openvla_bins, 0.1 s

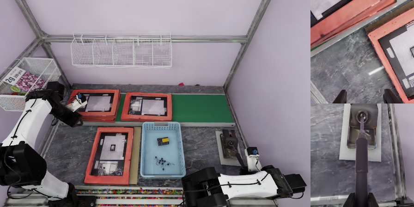R 397 292 720, 10 5 99, 99 -2 -10, 13. L -387 89 808, 12 45 89, 87 39 -32, 47. Camera 873, 1 -63 -78

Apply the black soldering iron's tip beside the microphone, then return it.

129 127 130 129 129 128 0 128 128 128 128 128 128 131
